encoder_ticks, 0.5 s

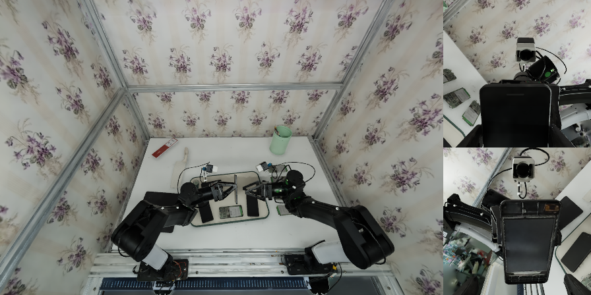R joints 19 82 29 52 -70 52, 235 -50 227, 0 100 -1, 63 -1 -78, 76. L joints -31 91 28 74 46 -62, 256 6 230, 21 -97 12, -60 -3 80, 57. Camera -123 60 899, 67 -2 -75, -4 -100 -1
2266,2978,2378,2645,1248,2634,76,1696,3082,2362,2887,2573,1348,57

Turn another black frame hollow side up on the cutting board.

2266,2978,2378,2644,1248,2634,76,1696,3076,2369,2902,2580,1351,51
